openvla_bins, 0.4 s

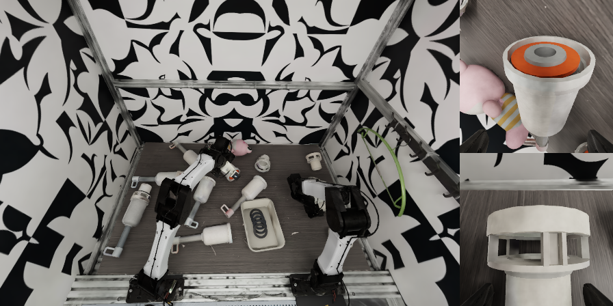R 430 259 944, 72 44 54, 3 76 -65, 80. L -28 60 1004, 20 20 96, -66 75 -2, 87. Camera 900, 4 -65 -76

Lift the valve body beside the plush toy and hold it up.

128 128 128 128 128 128 233 132 133 144 127 128 128 255
